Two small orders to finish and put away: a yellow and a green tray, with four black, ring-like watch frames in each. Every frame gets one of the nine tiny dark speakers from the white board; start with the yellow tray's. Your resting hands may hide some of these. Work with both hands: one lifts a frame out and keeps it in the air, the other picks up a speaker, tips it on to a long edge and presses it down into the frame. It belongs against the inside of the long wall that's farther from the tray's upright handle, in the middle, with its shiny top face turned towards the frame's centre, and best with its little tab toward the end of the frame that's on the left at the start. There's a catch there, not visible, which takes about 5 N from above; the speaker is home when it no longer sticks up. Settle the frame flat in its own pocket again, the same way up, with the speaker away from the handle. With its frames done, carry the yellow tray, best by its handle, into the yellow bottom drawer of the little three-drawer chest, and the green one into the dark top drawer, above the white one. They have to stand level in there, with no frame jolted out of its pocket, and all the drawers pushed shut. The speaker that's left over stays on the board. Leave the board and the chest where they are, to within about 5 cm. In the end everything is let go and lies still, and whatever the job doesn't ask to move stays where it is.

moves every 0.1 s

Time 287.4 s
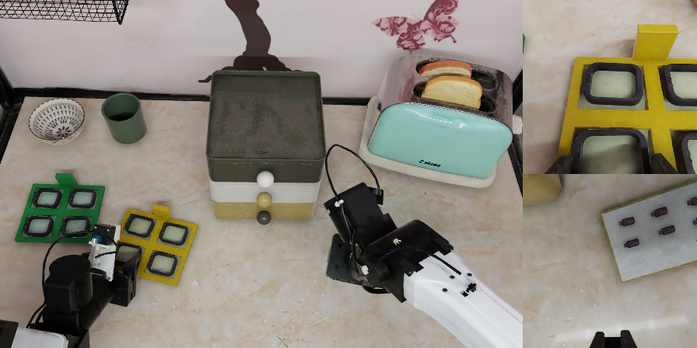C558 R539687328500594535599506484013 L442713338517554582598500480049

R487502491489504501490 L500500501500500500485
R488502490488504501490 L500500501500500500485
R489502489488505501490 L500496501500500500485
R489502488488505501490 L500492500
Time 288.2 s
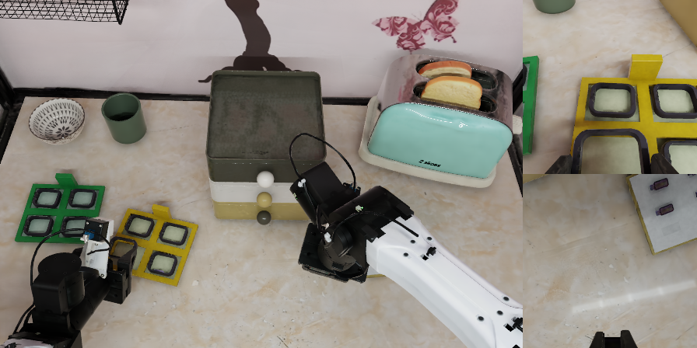C558 R529686326498599517597506475013 L443703336518551584598500479049

R490502487487504500490 L524486487500502500490
R491502488488504500490 L534495486501502499490
R495502488490503500490 L527502489
R495502488490503500490 L525502490503498498490
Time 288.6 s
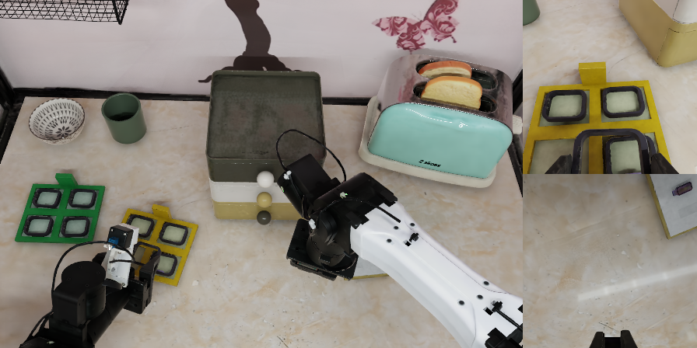C558 R525685325496600509596506472013 L454700332525550583596500471049

R495502489490503500490 L526498493506497497490
R494502490491503499490 L528496494508497497490
R494503489490503499490 L532495494509497497490
R494503489490503499490 L531493496510496496490
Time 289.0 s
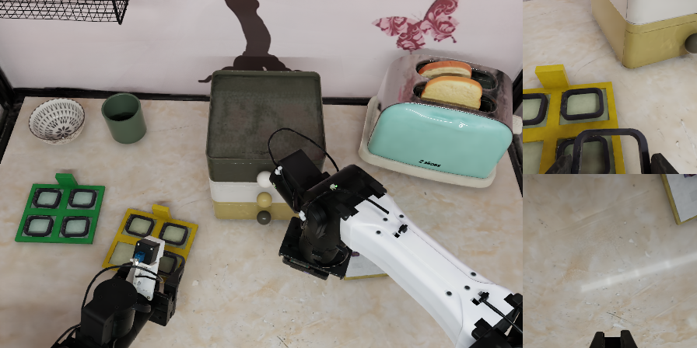C558 R522685325495600503595505469013 L467701328529545584594500467049

R494502490490503499490 L530492497510496496490
R494502489490503499490 L530491497510496495490
R493502489490503499490 L532489497511496494490
R494503488490503499490 L532487498511496494490
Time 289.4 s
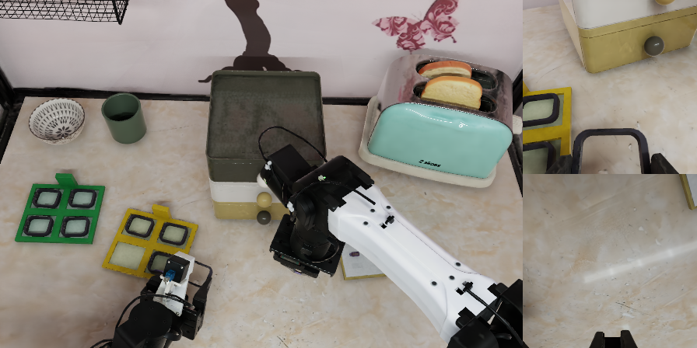C558 R518685324494600496594505466013 L479703324533540586593502463049

R495504489490503499490 L535484500512496493490
R495504489489503499490 L537481501513496492490
R495504490490503499490 L536483501512496492490
R495505490491502499490 L536485499511496493490
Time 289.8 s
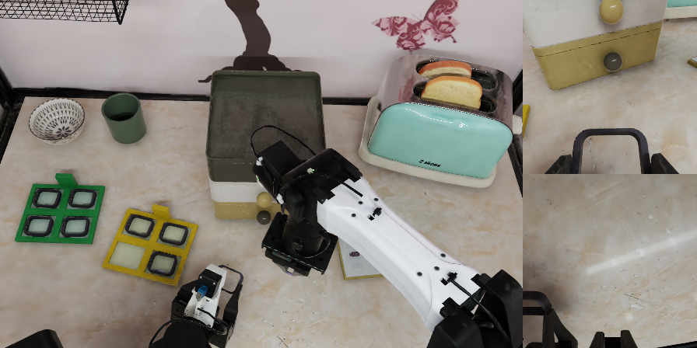C558 R515685324492599491593504463013 L492701322537531588592502460049

R496506489493501498490 L534486498511496493490
R497506490494500498490 L533487498510497493490
R499505492495500498490 L519490500507496495490
R500506493496500498490 L515491501506496496490
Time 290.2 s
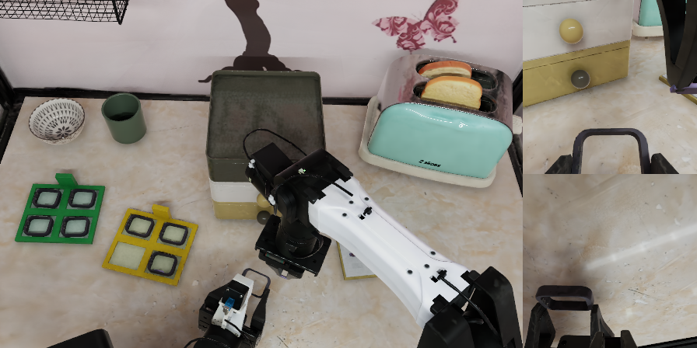C558 R513686323492599488593503463013 L503699320540522589591501459049

R500506494497501498490 L514492501506496497490
R499507494497500498490 L517495499506498498490
R499508494497500498490 L515497498505498499490
R500508495497500498490 L511497499504498499490
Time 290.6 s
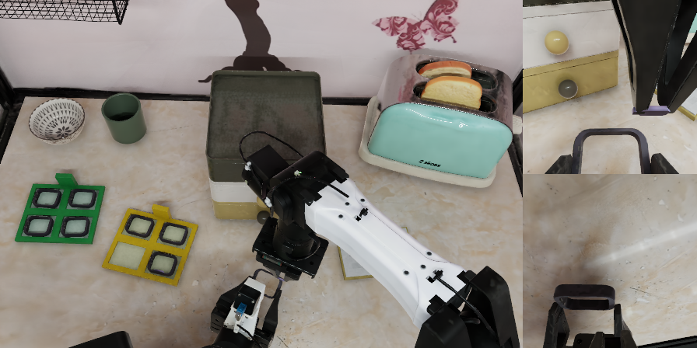C558 R512687322492599487593502462013 L508698319540518590591501459049

R500507496497500498490 L509496500504498499490
R499508497497500498490 L508498500503498499490
R497508497 L508499500503498499490
R496509497 L508499499503498499490
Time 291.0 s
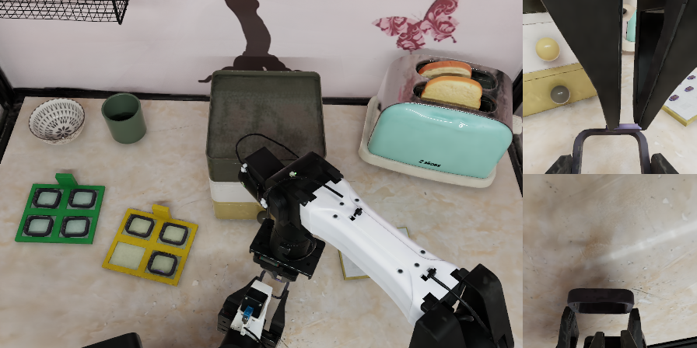C558 R511688322493599486593501462013 L511697319541515590591501458049

R497508497 L508499499503498499490
R498506497 L505500500502498499490
R500505498 L503500501
R501504498
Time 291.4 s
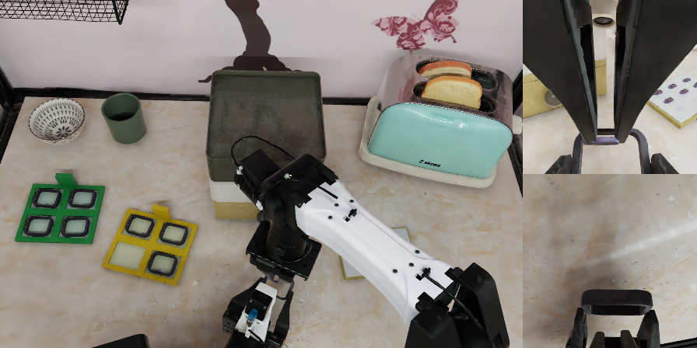C558 R510689322493599486593501462013 L512697318542514590591501458049

R501504498
R502504498
R502504498
R502502498
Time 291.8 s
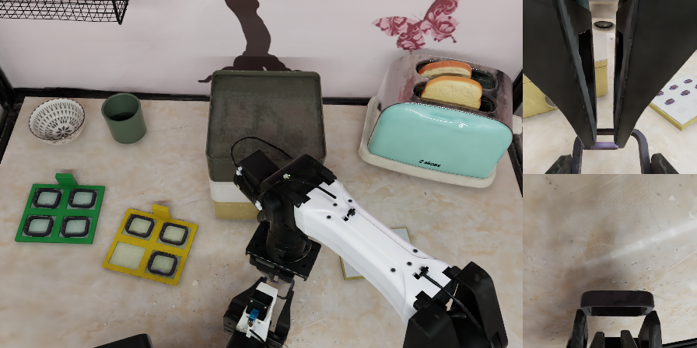C558 R510689322494599486593501462013 L513697319541513590591501459049

R502501498
R502501498
R502501498
R502501498
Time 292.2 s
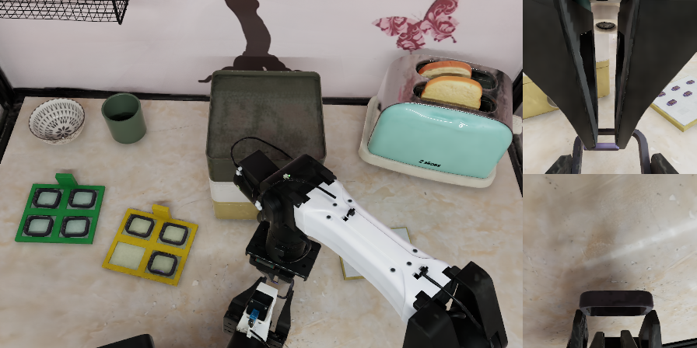C558 R510689322494599485593500462013 L512697319540513591592501460049

R502501498
R502501498
R502501498
R501501499
hold
R500504497
R499507496
R499507495
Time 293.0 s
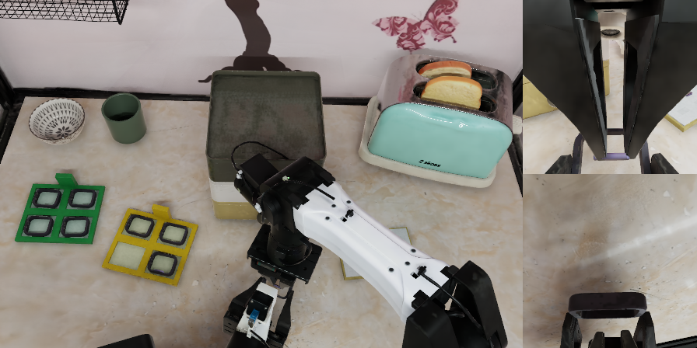C558 R511691320496598483593498463013 L512697319540513591592501460049

R496506497
R494505499503501502490
R494503501503501503490
R495502503503501503490
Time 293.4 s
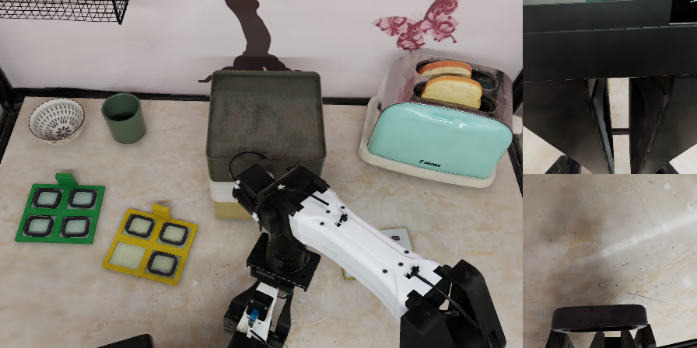C558 R511695319497598482593496463013 L512697319540513591592501460049

R495500505504500503490
R496499505504500503490
R496498504503500503490
R497496503503500502490
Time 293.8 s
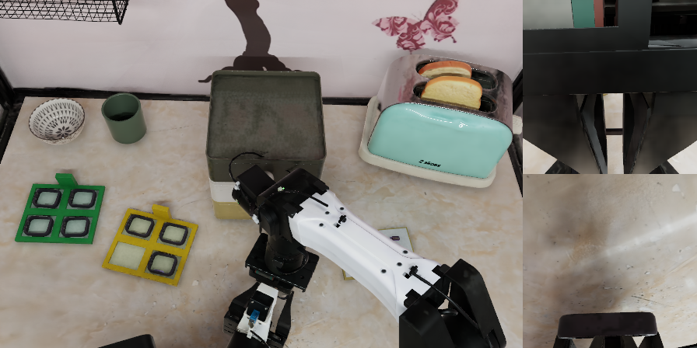C558 R510696319495598482593498462013 L512698319540513591592501460049

R497495503503500502490
R498495503503500502490
R497495503503500502490
R497495503503500502490
R498495503503500502490
R498495503503500502490
R498495502
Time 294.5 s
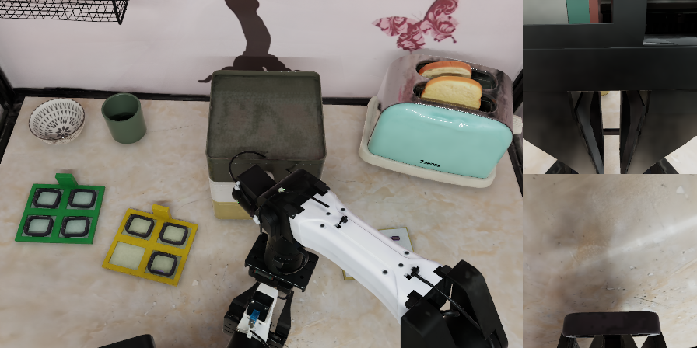C558 R509695319494599484593500462013 L512698319540513591592501460049

R499496501
R501498500
hold
R502500499
R502500499
R502500499
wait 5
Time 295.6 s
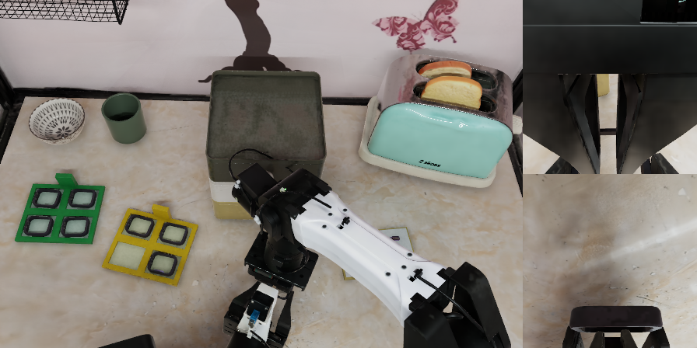C558 R509694320493599485593501462013 L512698319540513591592501460049

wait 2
R500501500
R501501500
R501502501
R500502501
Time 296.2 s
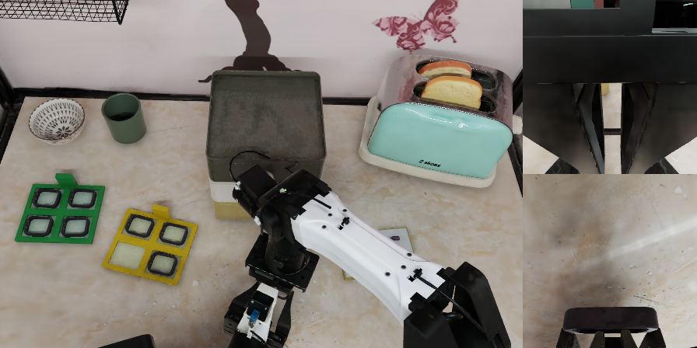C558 R510695319494599484593500462013 L512698319540513591592501460049

R500502502
R500502503
R500502503
R499502504
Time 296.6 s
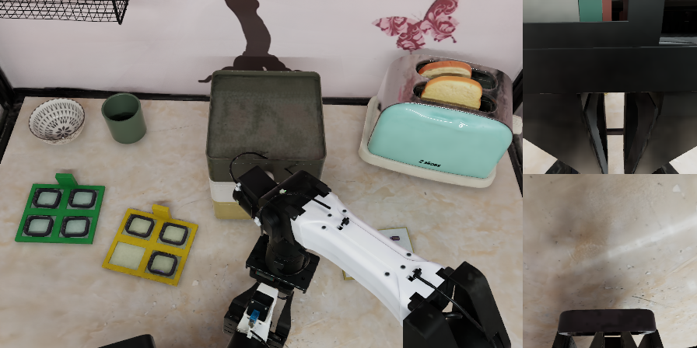C558 R510695319495599484593499462013 L512698319540513591592501460049

R499503505
R499503506
R500504506
R500505506
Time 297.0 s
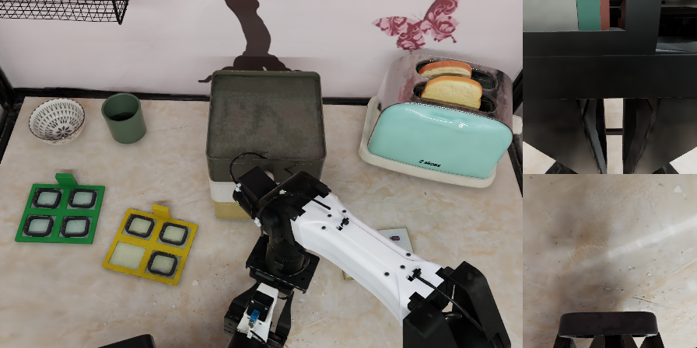C558 R510696319494599484593499462013 L513698319540513591592501460049

R500505506
R500506506
R500509507
R501511507
R501511507
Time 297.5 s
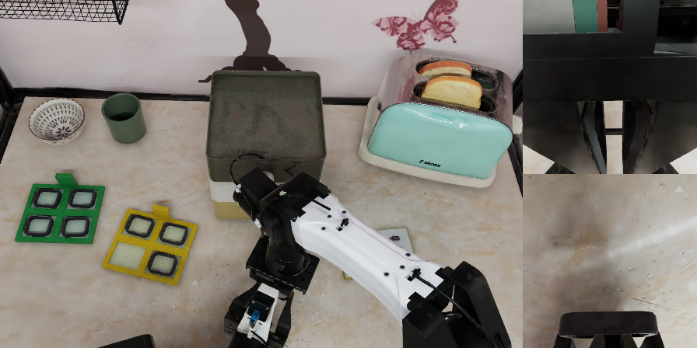C558 R510696319494599484593500462013 L513698318540514591591502459049

R501513509 L500496500
R502514510 L499493499
R502514510 L499491499
R503516511 L499489499501499497490
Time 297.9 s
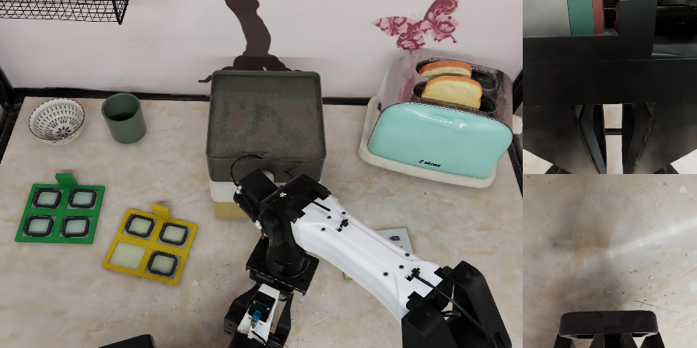C558 R510697319493598484593500463013 L512699318540516590591503459049

R503518512 L499487499502499497490
R504519513 L499485499502499496490
R505520514 L499482499502499495490
R505522515 L499480499503499495490
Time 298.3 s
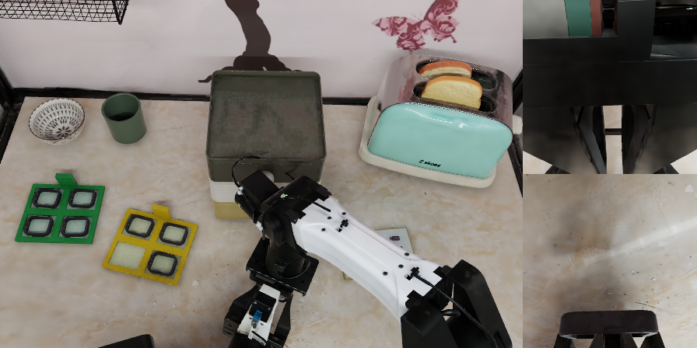C558 R509698319492598483593501463013 L512700318539517590591505459049

R506522516 L499478499503499494490
R507524517 L500476499503499493490
R508527517501501497490 L500474498504499493490
R509528518502501496490 L500474498504499492490
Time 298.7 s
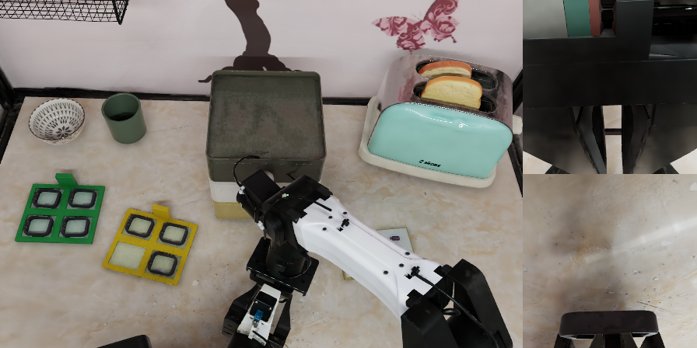C558 R509698318490598482593502463013 L512700318539519590591506459049

R509531519502501496490 L500472498504499491490
R510533520502501496490 L500470498504499491490
R511534521502501495490 L500469498505499491490
R512536522503501494490 L501467498505499490490
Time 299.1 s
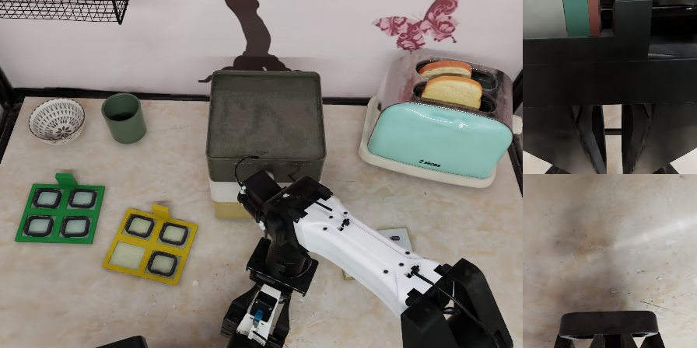C558 R509699318488597481593504463013 L511701318539520590591508459049

R513539524503501494490 L501465498506499489490
R514539525504501493490 L502463498506499488490
R500500500500500500490 L500500500500500500490
R500500500 L500500500
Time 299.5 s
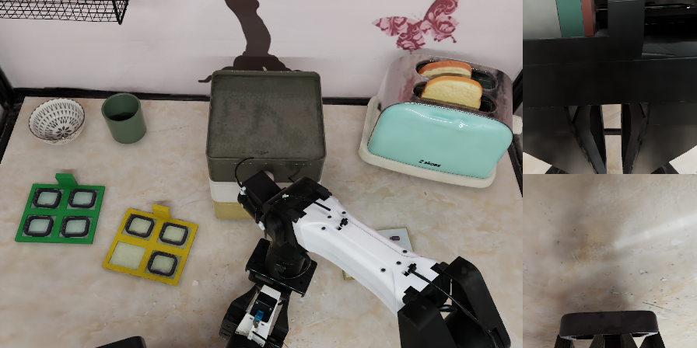C558 R508700318487597480593504463013 L511702318538522590591509459049

L501498500
R501502503
R501503504
R501504504
R501504504
R500501503
R500499502
R500497501500500500490
R500496501
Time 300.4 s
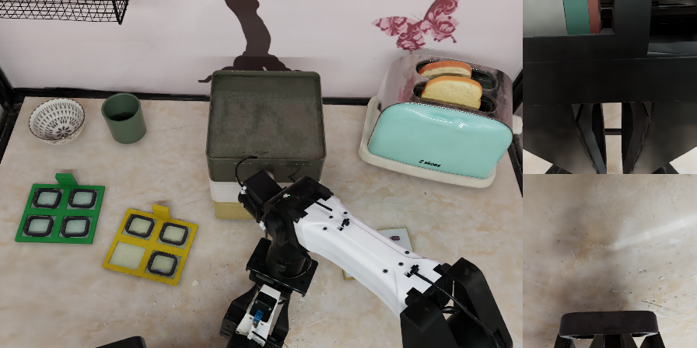C558 R508699318487597480593504463013 L511701318538521590591508459049

R500496502500501502490
R500496503
R499497504499501503490
R499499504499501504490 L499502500
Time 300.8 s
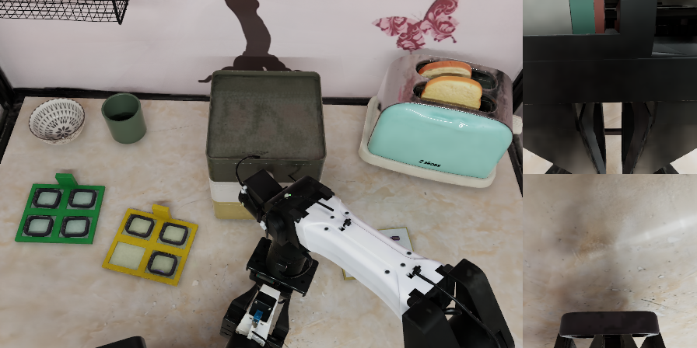C558 R509699318487597481593505463013 L511701318539520590591507459049

R499499504499501504490 L499503499
R498499504499501504490 L499503499
R498499504500500503490 L499503500
R498499504 L499503500
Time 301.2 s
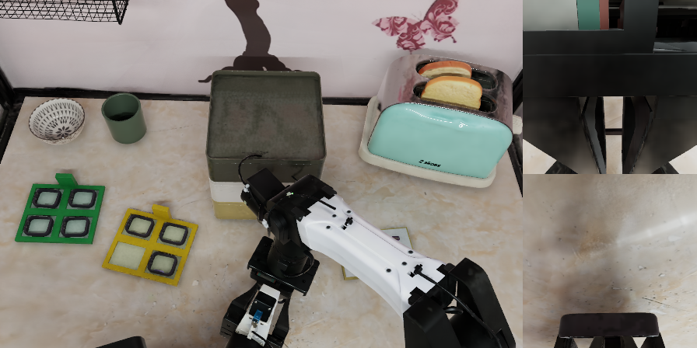C558 R509698318485597479592506462013 L511700318539520590591507459049

R498499504 L499503499
R498499504 L499503499
R498500503 L499503499
R498500503 L499503500
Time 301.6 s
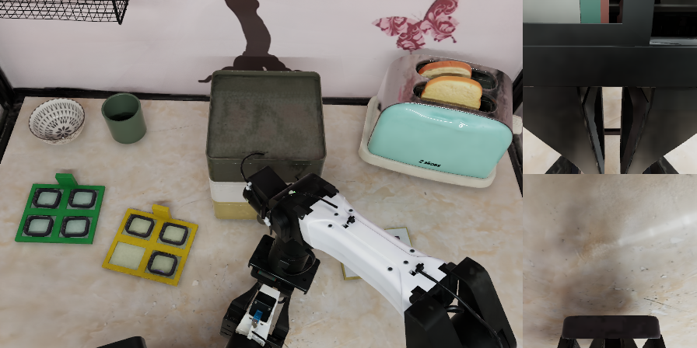C558 R509698319484597479592507461013 L511700318539520590591507459049

L499503500
L499503500
L499503500
L499503499
L499503500
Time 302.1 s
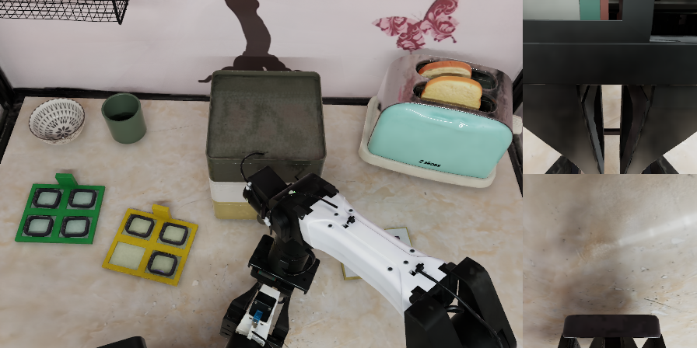C558 R509698319484597480592507462013 L511701318538520590591507460049

L499503500
L500502500
hold
hold
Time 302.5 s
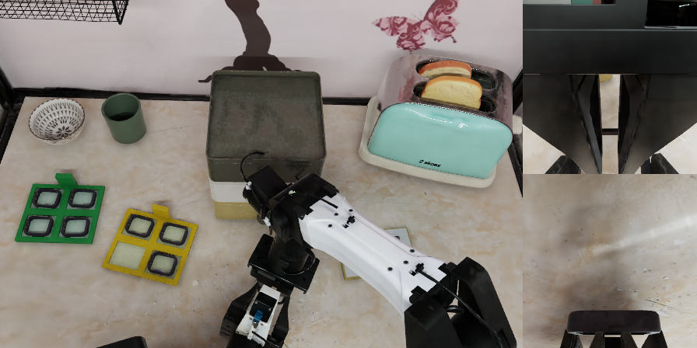C558 R508698319483597480592508462013 L511701318538521590591508459049

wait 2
R502500498
R502500498
R502500498
R502497496
R501493495
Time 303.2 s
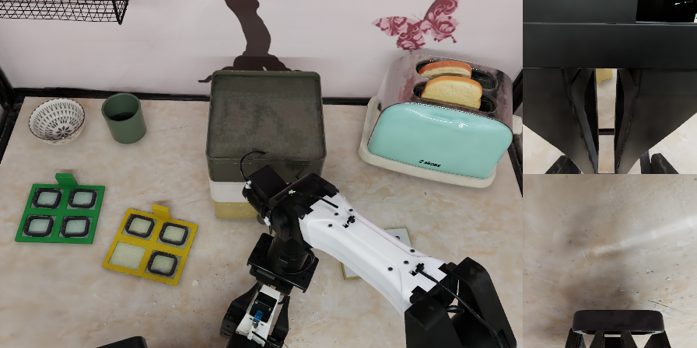C558 R508698320483597481592508462013 L511701318538521590591508459049

R501490494
R500487494
R501491495
R502495497
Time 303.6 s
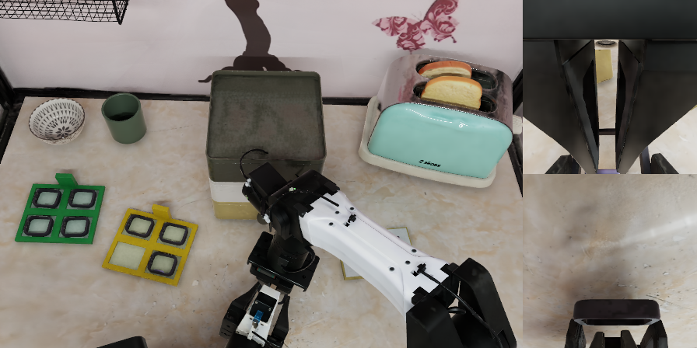C558 R508697319484597480592508462013 L511701318538521590591508459049

R502499499
R502501500
R502503500
R502505501
R502507501
R502509500
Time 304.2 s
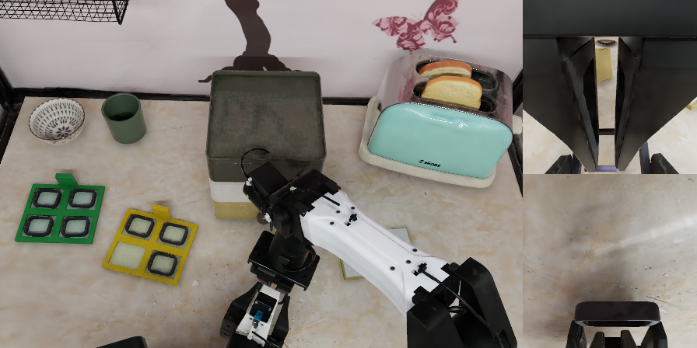C558 R508697320483597481592509462013 L511701318538521590591508459049

R502509499
R502509498
R503508497
R503508497
